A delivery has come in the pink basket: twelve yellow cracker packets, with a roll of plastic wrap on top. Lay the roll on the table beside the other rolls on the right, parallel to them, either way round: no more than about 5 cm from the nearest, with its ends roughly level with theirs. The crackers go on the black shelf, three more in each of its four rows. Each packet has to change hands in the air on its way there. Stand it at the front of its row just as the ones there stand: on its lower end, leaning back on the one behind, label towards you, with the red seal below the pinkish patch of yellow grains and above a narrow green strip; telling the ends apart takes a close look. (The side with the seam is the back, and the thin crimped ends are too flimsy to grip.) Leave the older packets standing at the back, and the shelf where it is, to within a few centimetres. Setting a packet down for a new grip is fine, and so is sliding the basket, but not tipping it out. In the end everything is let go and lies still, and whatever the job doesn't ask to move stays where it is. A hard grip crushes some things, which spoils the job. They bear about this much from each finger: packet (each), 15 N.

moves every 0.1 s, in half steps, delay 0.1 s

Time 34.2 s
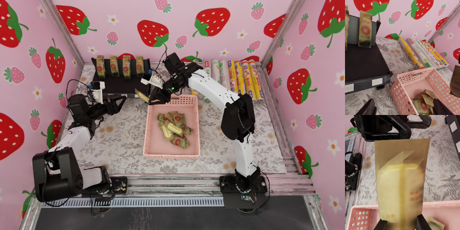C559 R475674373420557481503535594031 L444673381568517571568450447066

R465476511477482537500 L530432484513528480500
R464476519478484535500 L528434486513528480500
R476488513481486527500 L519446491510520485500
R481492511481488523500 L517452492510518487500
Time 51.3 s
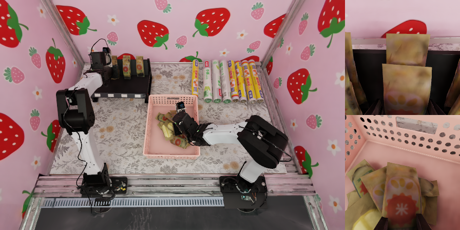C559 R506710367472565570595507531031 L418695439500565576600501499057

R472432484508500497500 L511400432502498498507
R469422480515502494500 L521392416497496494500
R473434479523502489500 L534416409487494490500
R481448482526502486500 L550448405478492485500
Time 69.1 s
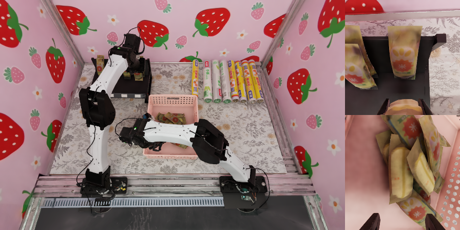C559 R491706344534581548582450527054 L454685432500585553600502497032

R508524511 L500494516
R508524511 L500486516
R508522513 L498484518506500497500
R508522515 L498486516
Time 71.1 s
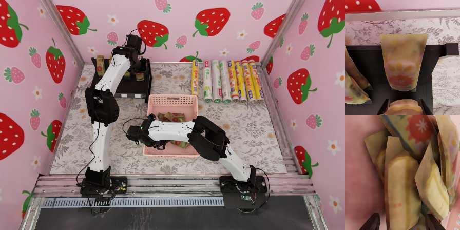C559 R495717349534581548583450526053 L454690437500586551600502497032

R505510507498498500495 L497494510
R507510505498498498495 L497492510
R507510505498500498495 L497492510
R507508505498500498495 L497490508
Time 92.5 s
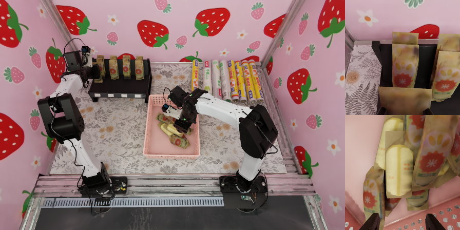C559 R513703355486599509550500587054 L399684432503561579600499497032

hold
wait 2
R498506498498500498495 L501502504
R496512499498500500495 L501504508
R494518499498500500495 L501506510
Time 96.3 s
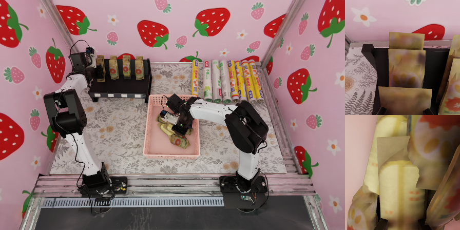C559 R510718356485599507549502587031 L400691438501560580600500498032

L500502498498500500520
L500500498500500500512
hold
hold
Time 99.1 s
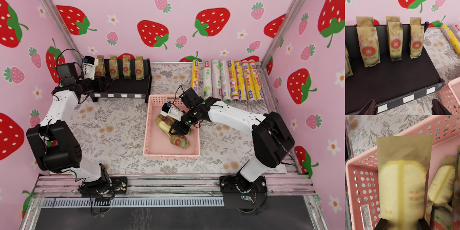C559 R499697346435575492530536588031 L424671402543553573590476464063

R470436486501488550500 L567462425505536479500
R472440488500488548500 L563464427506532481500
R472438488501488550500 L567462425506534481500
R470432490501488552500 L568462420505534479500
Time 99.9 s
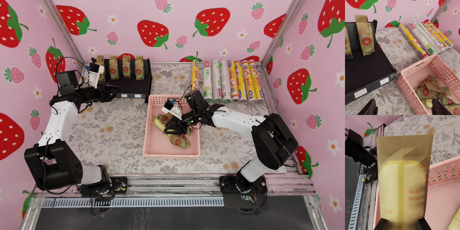C559 R491688344412544483507549587031 L441663383570540559571462440063

R474426499501488550500 L568464420505534479500
R472430504501488550500 L568462420505536477500
R474440505500488544500 L562466423503534479500
R471434512498488547500 L562464421503534477500
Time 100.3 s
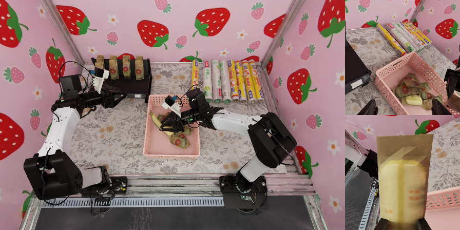C559 R487682345406527480496551586031 L449660375580533550560459431063

R472424516500488546500 L560464423503532477500
R476428515502490542500 L553468430501528480500
R480428515503492538500 L543468442504524481500
R482426515506492533500 L532468455504520483500
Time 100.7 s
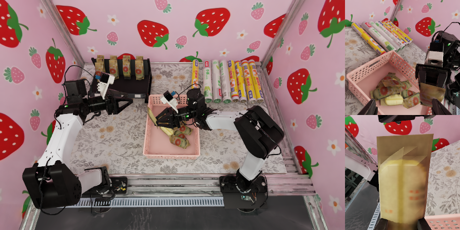C559 R482677348403507475483554583031 L458657365589525538545454423063

R484428516508494529500 L527474460502516486500
R486432514509496525500 L524474465502514488500
R489442510509496521500 L518476469505512489500
R491452507508496517500 L516476472505512491500
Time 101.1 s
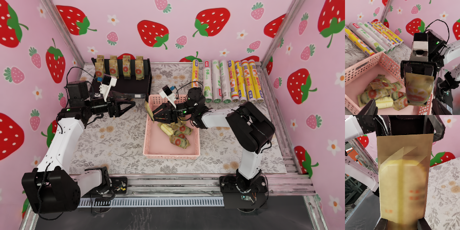C559 R479672351404498473476552582031 L461656361592521534540452421063

R493460507506498515500 L515478474503512494500
R493464507506498513500 L515480476503510494500
R493464509506500511500 L515480474503510494500
R493466509508500511500 L513480474503510494500
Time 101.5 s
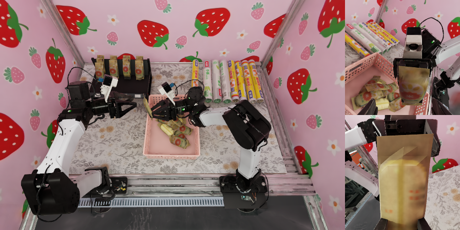C559 R477668352404493472473551582031 L463655359593519531536452420063

R497470506507500509500 L509482479503508494500
R498478502507500507500 L506484483503506494500
R500484500505500505500 L504486483503506496500
R500484500505500505500 L504486485503506496500
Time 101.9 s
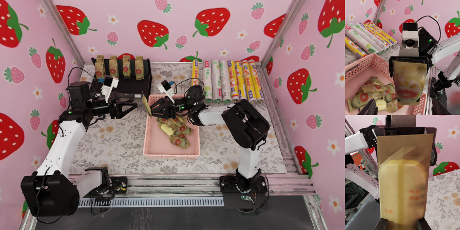C559 R477666353405492471471550582031 L464654359594518530535451420063

R500484502505502505500 L504486485504506497500
R500484502507502505500 L502486488504504497500
R500486502507502505500 L503490490
R500488502505502505500 L501494494
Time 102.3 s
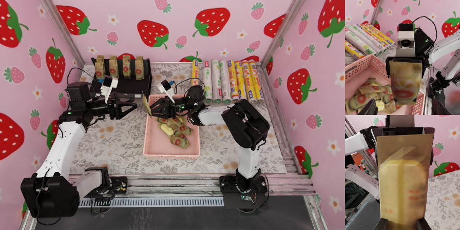C559 R477666353405492471471549582031 L464653357594516528533452418063

R500492502
R498494502
hold
hold
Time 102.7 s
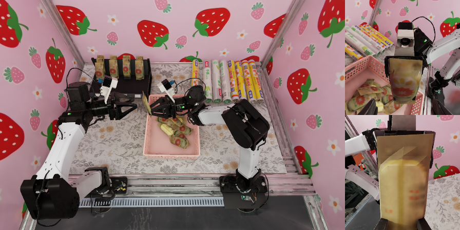C559 R477664353405490471470546583031 L465652357595515528532453418063

R499502504
R500504502
hold
hold
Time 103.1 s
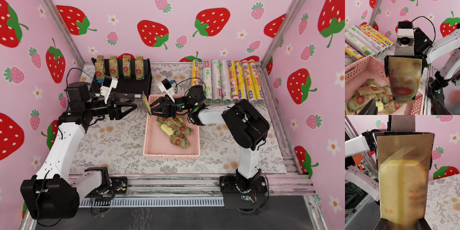C559 R477664353405490472470546583031 L465652357595516528532453418063

hold
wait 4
L517500508504500497500
L534500512509500495500
L532502514509498495500
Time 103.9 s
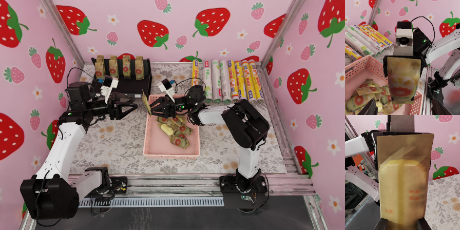C559 R477664353405490472470547583031 L466653356595515526530452418063

L527496519509494495500
L521486521512492496500
L523490519512492496500
L519496520510492499500
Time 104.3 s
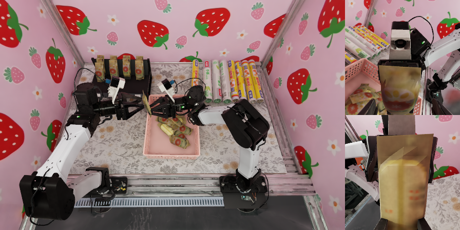C559 R477664353405490472471547583031 L472653357596513525528453416063

L509500519506492499500
L507500519506492499495
L510500515504494499495
L514502514504494499495
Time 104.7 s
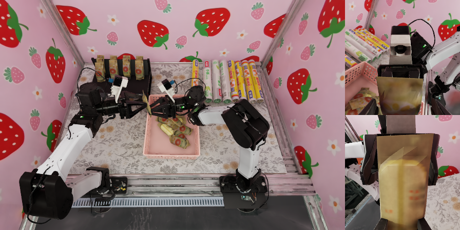C559 R477665353405490472471547583031 L474653359596512527529454416060

L514504514504494499495
L508504513504494499495
L504504512504494499495
L499502510504494501495
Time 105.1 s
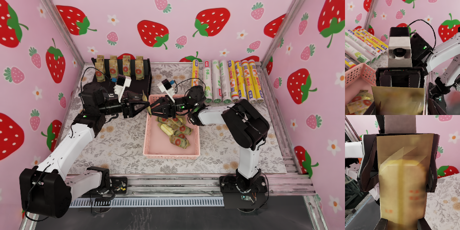C559 R477665353405490472471547583031 L477653359596512527529454416053

L499502508504496501495
L499504508504496501495
L499502506504496499495
L499502506504496499495
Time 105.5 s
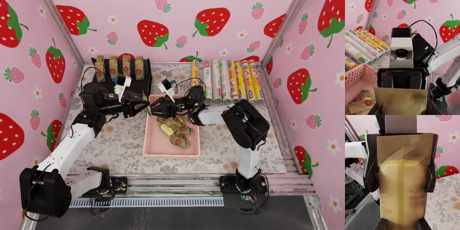C559 R477665353405490472471547583031 L477653360595512528530454416046

L499500504504498499495
L498500502502500500495
L500500500502500500495
L500500500500500500495
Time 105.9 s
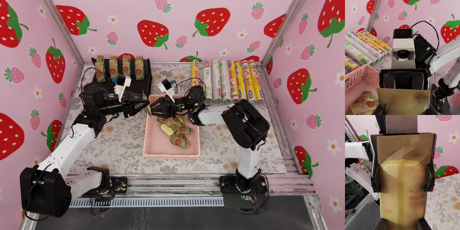C559 R477665353405490472471547583031 L477653360595511529531455416039

L500500500500500500495
L500500498498500500495
L500500498498500500495
hold
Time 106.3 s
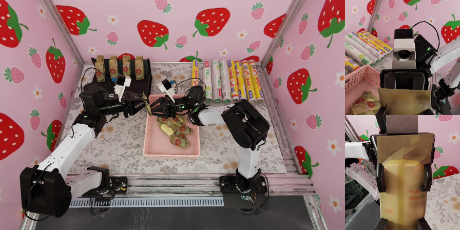C559 R477665353405490472471547583031 L477653361595511529531456416032

hold
hold
R500500500500500498530
R498500500500500498530
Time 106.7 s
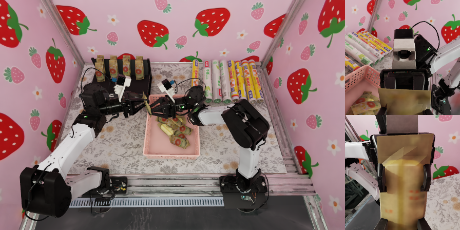C559 R477665353405490472471547583045 L477653361595511529531456416032

R498500500500500498516
hold
R500496500
R500494500
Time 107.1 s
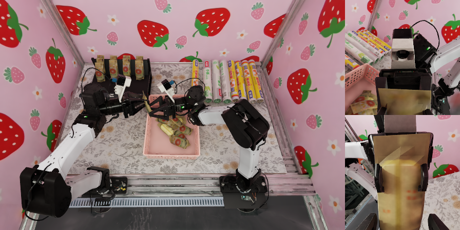C559 R477665353404491472471548583060 L476654360595512529531455417032

R521496503 L484496500502498502500
R541500509 L470496500
R558520494503502494500 L457500512501492506500
R568532483504504485500 L453502524504486512500
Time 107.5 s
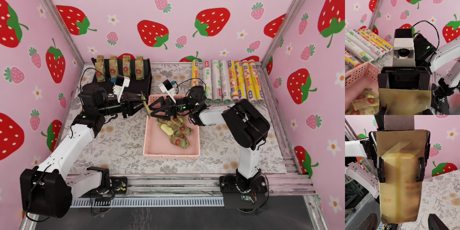C559 R479668354404492473473549583060 L474655361594513531533453418032

R551520473506502487500 L466500521503490510500
R533524463509504479500 L471506536504484516500
R521542463508508467500 L469520555500476518500
R519560463504514453495 L462526576499468524500
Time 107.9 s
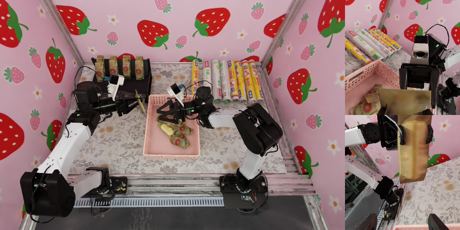C559 R487671351403501477480550584060 L469655364591517537541455421032

R516566472501518447495 L457532586497462527500
R513574478500518441495 L454532591498460529500
R514572486500520439495 L452530593498458531500
R514558496502520441495 L450530593500458530500
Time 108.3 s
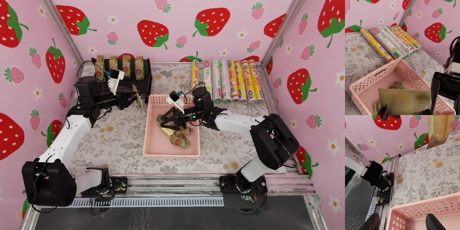C559 R490679347404525485500551586054 L464660375582529550558458430032

R516546500504520443495 L450530593500458532500
R517540506504520443500 L448530592500458532500
R519536510505520445500 L450528593498458533500
R520532513505522445500 L452528591500460530500
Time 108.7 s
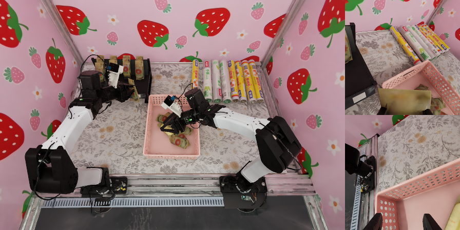C559 R491687347414551494522547585048 L457665388565541564576465445032

R520534515505522445500 L450526591500460530500
R519536518504522443500 L447528590498458531500
R519542522503522443500 L448524592500458532500
R521544523500524441500 L448522592500458532500
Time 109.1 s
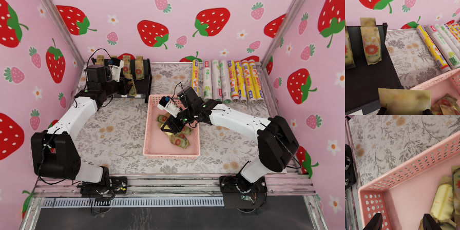C559 R493690349430572504541536584048 L451671401547551572589475461032

R523542523500524441500 L447524590498458531500
R523538523500526441500 L445526590498456531500
R523536523501526443500 L445526586498456531500
R525534521499526446500 L446530582498460529500
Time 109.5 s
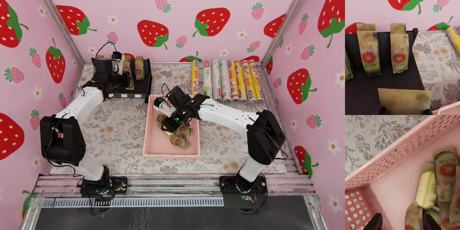C559 R494695352453588511556520580048 L446675414525558578597488478032

R527530519499524450500 L449530573497464523500
R524522513499522460500 L455524558498470518500
R523524509499518466500 L462522545500478512500
R519526506500516472500 L469520538501484508500
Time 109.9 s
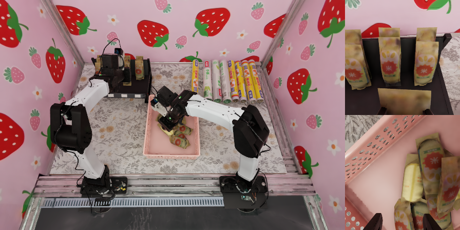C559 R495699355475596515566506575048 L440680424507561579600499492032

R515528506499514478500 L474520536503488506500
R509524505500512482500 L478516533503490506500
R504514503500510488500 L482506529504492503500
R501510504501508492500 L482498529506494503500
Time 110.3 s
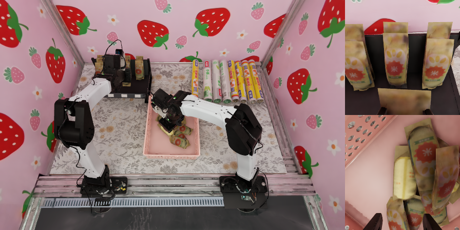C559 R497703356487598515569498572048 L438684426503563577600502495032

R498512502499506496500 L482496529508494503500
R498516502499506496500 L482500529506494503500
R496520503499506496500 L482504529506494503500
R496522503499506496500 L482504529506494501500
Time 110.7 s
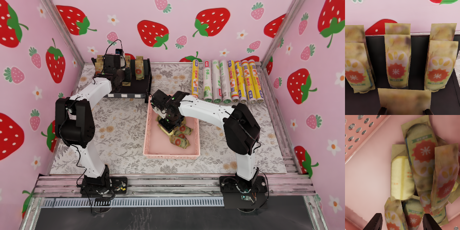C559 R498704356489598516570496571048 L438685427502563578600502496032

R496518501 L481498525506494501500
R496514501 L483496524506496501500
R496510499 L487492522506496503500
R498510498 L489494520506496503500
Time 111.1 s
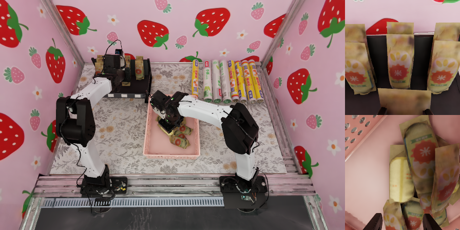C559 R498705356490598516570495571048 L437686428502563578600502496032

R498510498 L489496520506496501500
R498510498 L489496520506496501500
R498510498 L488498516504496501500
R498508498 L491496511
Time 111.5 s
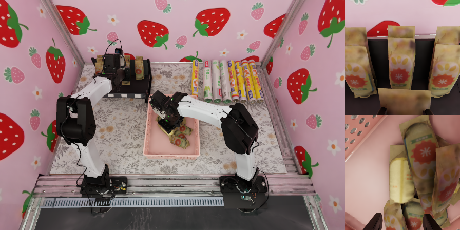C559 R497706356491598516571495570048 L436686430501562578600502497032

L495496505
L498496502
hold
hold
